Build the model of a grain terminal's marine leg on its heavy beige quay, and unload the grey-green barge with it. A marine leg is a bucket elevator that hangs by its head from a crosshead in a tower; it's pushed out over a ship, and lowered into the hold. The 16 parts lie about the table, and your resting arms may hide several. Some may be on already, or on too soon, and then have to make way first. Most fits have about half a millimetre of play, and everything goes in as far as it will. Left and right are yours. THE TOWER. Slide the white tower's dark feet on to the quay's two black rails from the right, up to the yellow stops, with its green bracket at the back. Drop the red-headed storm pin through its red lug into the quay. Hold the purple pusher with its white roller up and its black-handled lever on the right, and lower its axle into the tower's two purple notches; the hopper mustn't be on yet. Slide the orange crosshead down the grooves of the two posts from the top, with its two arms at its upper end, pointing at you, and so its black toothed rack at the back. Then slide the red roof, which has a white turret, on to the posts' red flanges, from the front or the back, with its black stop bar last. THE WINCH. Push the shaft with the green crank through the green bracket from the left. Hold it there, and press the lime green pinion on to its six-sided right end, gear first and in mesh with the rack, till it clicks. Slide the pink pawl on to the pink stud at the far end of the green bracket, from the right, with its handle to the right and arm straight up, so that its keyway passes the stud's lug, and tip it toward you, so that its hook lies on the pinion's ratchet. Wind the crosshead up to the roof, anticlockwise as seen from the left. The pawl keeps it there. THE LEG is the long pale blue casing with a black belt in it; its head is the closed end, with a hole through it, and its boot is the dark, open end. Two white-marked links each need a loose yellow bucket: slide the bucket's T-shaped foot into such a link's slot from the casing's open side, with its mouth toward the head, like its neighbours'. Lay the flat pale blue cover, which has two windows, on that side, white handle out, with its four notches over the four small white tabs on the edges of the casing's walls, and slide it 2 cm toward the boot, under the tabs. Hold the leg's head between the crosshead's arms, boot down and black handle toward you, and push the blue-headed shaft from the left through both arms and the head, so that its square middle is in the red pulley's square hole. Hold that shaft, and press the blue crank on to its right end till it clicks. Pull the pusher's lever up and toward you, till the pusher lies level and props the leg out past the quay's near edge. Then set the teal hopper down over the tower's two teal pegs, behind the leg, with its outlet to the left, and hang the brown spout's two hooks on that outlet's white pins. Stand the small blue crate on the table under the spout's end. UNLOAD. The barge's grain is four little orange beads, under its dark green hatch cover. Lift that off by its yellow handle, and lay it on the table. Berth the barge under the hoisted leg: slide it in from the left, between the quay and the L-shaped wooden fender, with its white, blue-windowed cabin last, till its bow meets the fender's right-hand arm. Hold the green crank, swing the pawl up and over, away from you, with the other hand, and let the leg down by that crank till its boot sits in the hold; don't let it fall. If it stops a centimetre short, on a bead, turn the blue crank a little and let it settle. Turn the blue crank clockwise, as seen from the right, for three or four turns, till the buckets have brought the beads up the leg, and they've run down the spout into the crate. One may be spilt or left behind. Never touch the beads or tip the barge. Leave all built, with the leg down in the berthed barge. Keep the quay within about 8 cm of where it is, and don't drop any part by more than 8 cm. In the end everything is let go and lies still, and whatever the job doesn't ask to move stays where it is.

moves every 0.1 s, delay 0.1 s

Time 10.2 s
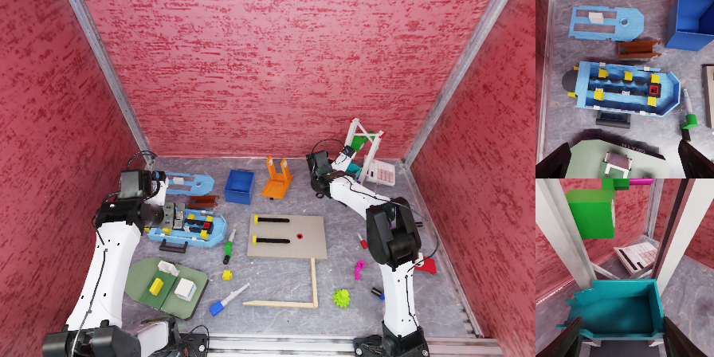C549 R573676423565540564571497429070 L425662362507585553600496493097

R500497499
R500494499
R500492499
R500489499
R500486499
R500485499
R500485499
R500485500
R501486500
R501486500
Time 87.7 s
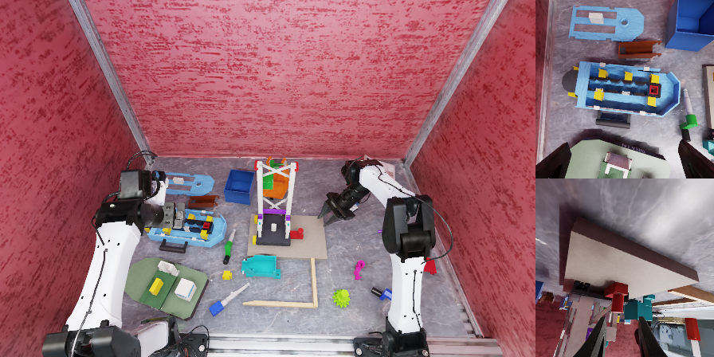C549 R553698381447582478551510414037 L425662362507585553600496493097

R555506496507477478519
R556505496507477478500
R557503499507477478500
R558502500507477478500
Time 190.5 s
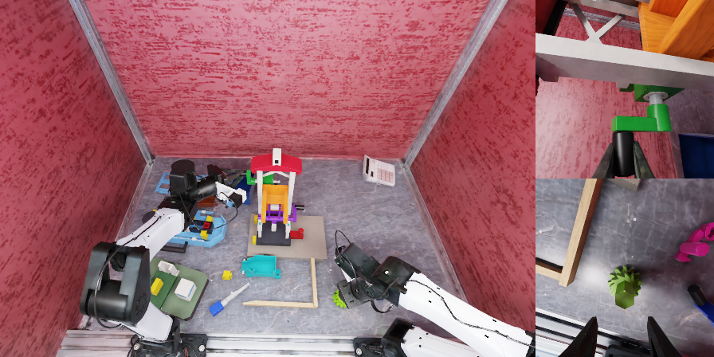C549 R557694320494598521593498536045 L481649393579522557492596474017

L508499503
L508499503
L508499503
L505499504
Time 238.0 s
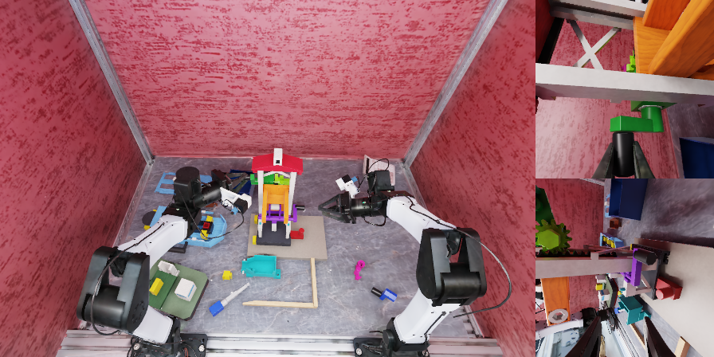C549 R546674378412543520546588512038 L484650390578520559492597478017

R524516458513490472500 L503507494
R525520457511490472500 L503507494
R527522458510490472500 L503507494
R528522461510491472500 L503507494497501500490
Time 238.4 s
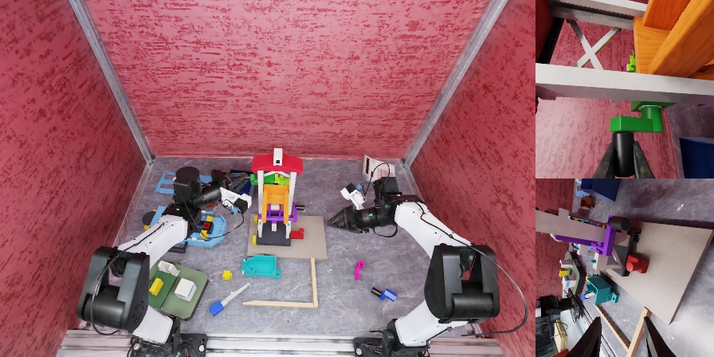C549 R553679366426564520567569527038 L484650390578520559492597478017

R528521462511491472500 L503507494497501500490
R528521462511491472500 L503507494
R529520464511491472500 L503507494497501500490
R529521465510491472500 L503507494
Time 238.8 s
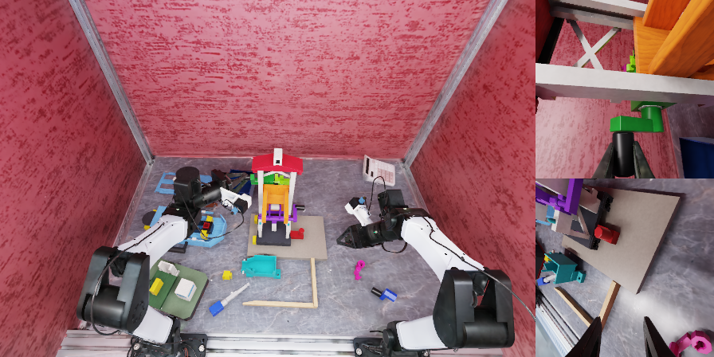C549 R561686355444580522580547537038 L484650390578520559492597478017

R520514475507493479500 L503507494
R518513478507493481500 L503507494
R516512480507493482500 L503507494497501500490
R516512477507493482500 L503507494
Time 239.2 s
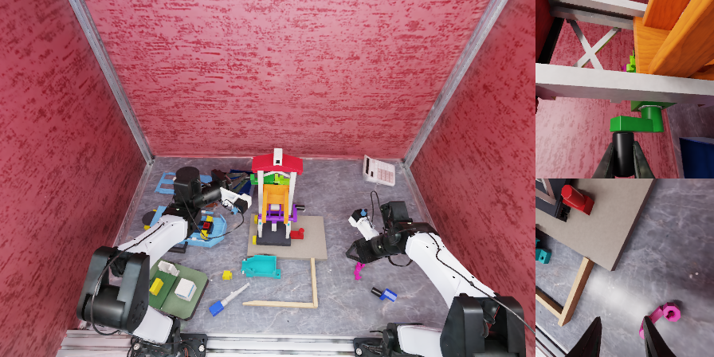C549 R567691348460588525586527543038 L484650390578520559492597478017

R511507484506494487500 L503507494
R510505488506495488500 L503507494
R508505489505495490500 L503507494
R507506488504495490500 L503507494
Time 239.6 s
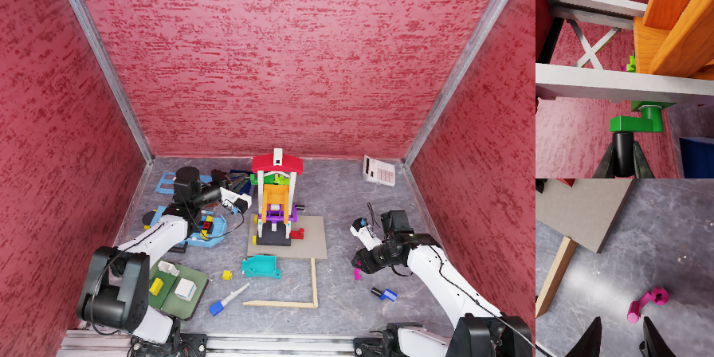C549 R570694343471592527587514547038 L484650390578520559492597478017

R506504489504496491500 L503507494
R506504490504496492500 L503507494
R505504490504496493500 L503507494
R505503491504496493500 L503507494
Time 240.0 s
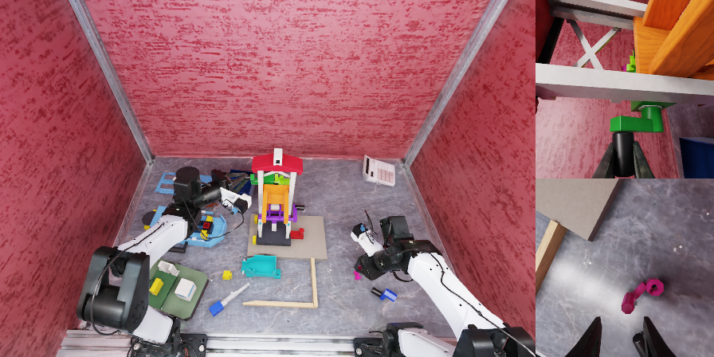C549 R572696340477593528587506549038 L484650390578520559492597478017

R504503492504496493500 L503507494
R502502494503497495500 L503507494
R501501495503497496500 L503507494
R499499497503498498500 L503507494
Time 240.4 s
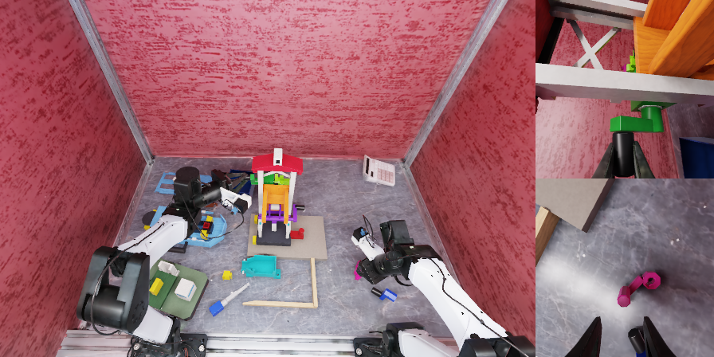C549 R574697338481594529586502551038 L484650390578520559492597478017

R499499497502498498500 L503507494
R498499497502498499500 L503507494
R498499497502497499500 L503507494
R498500497 L503507494
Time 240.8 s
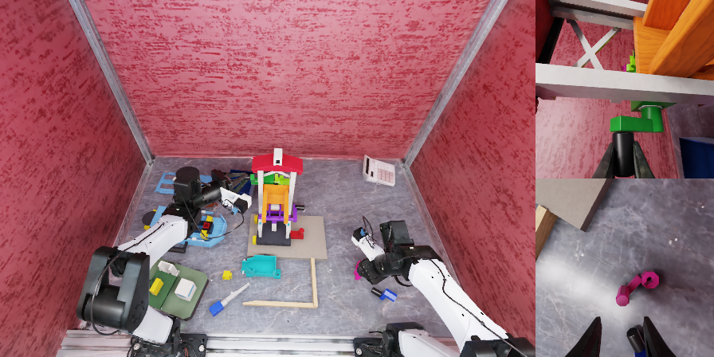C549 R574697338482594530586500551038 L484650390578520559492597477017

R499500498 L503507494
L503507494
L503507494
L503507494
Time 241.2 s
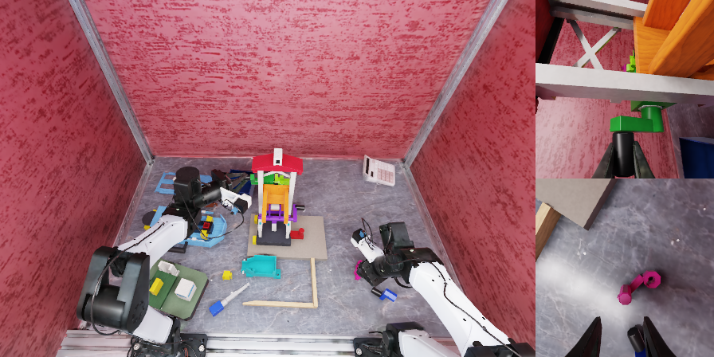C549 R574697337482593531585499553038 L484650390578520559492597477017

R498508503 L503507494
R497515506 L503507494
R496518508 L503507494
R497517509 L503507494
R497512510 L503507494
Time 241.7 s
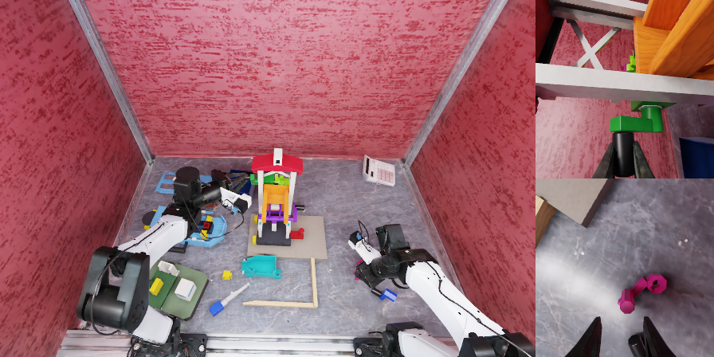C549 R573702338482594530584499554038 L484650390578520559492597477017

R498510509502502500500 L503507494
R498509508 L503507494
R498509507 L503507494
R499508506 L503507494
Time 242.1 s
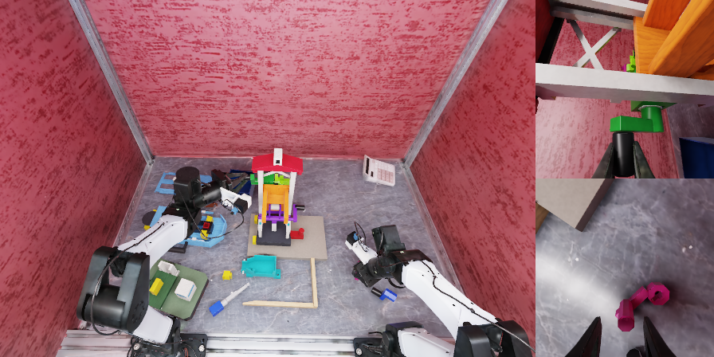C549 R572705340482593531583498555038 L484650390578520559492597477017

R499507505 L503507494
R499508504 L503507494
R499506503 L503507494
R499505502 L503507494
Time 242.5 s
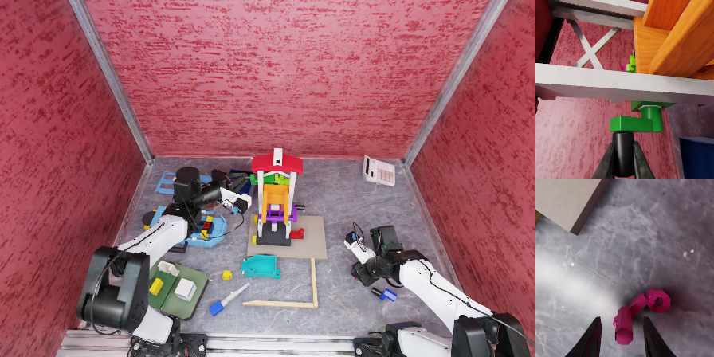C549 R572707341482593532584497555038 L484650390578520559492597477017

R499502501 L503507494
R500502501 L503507494
R500502500499503501500 L503507494
R500502500499503501500 L503507494
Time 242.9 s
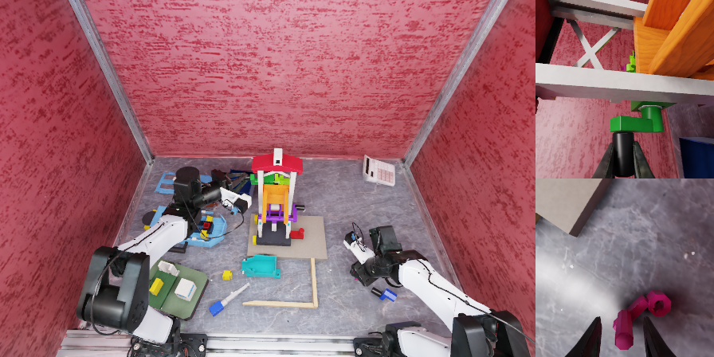C549 R571707341482593532584497555038 L484650390578520559492597477017

R500502499499502501463 L503507494
R500502500499501500463 L503507494
R500501500499501500484 L503507494
R501502498499501500488 L503507494
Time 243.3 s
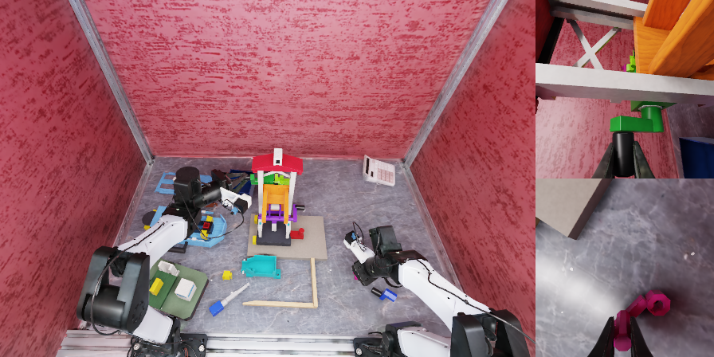C549 R571707342482593533585498553013 L484650390578520559492597477017

R501501498499500500488 L503507494
R501501498499500500488 L503507494
R501501498 L503507494
R501501498 L503507494
R501501498 L503507494
R500501498 L503507494
R500501498 L503507494
R500501498 L503507494
R500501498 L503507494
R500501498 L503507494
R500501498 L503507494
R500501498 L503507494
L503507494
R500486499 L503507494
R500471499 L503507494
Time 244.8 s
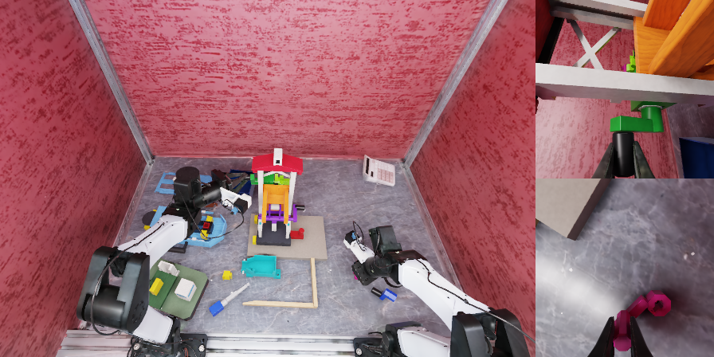C549 R571707342482593532585498553013 L484650390578520559492597477017

R495462507496503504490 L503507494
R490455520497506508490 L503507494
R484458530495510514490 L503507494
R480465530491513518490 L503507494
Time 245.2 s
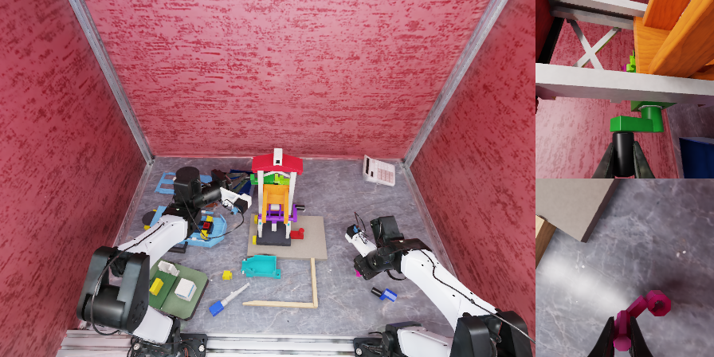C549 R571699343481594527586503551013 L484650390578520559492597477017

R477469530488515521490 L503507494
R475467531488516522490 L503507494
R474465533489517523490 L503507494
R473464532489517523490 L503507494
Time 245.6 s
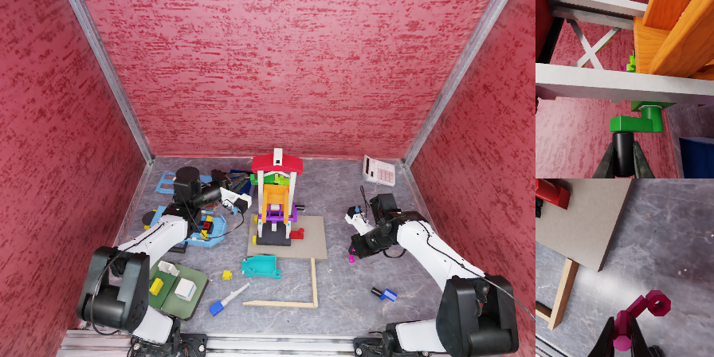C549 R566692353469593517590524536013 L484650390578520559492597477017

R473464532489517523490 L503507494
R473464532488517523490 L503507494
R474463532488517523490 L503507494
R474463531487517524490 L503507494
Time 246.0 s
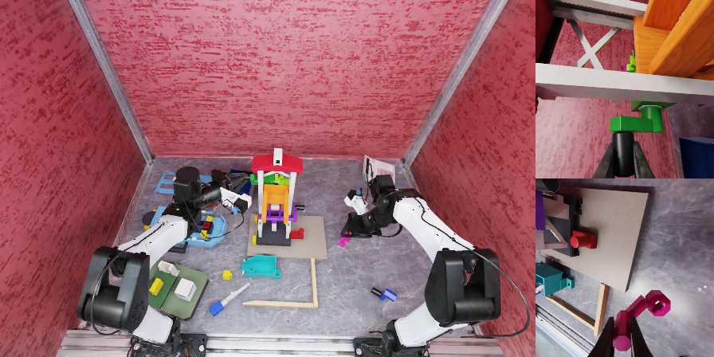C549 R561684364454588512588544517014 L484650390578520559492597477017

R474463531487516524490 L503507494
R474463531487516524490 L503507494
R474462532487516524490 L503507494
R474461532487516524490 L503507494
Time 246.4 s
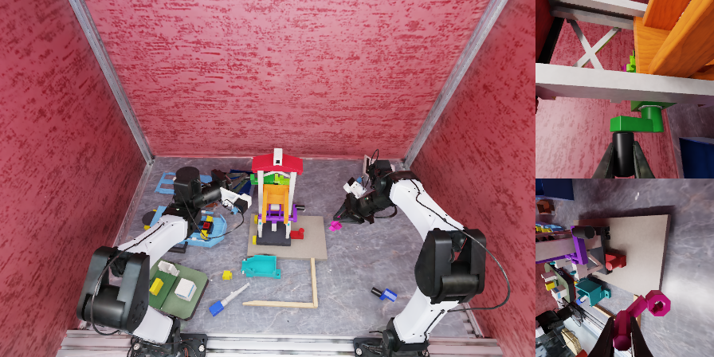C549 R557678373441580509581559499014 L484650390578520559492597477017

R475460533487517524490 L503507494
R475460533487517524490 L503507494
R476460533487516524490 L503507494
R475459535487516524490 L503507494
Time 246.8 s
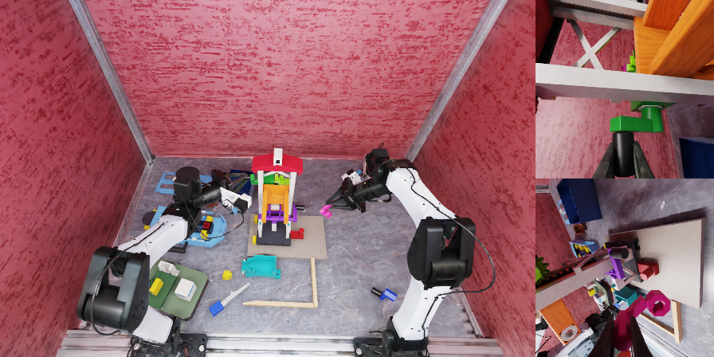C549 R551670383427568509564573474014 L484650390578520559492597477017

R475459536488516524490 L503507494
R475458537489515524490 L503507494
R475457538489515525490 L503507494
R473456539490514525490 L503507494
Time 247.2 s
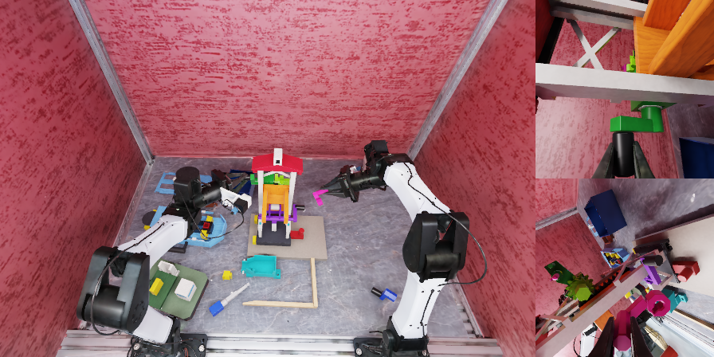C549 R547664392417555514542577452013 L484650390578520559493597477017

R473455539491514525490 L503507494
R473454539491513524490 L503507494
R478460533494511521490 L503507494
R482466527495508518490 L503507494
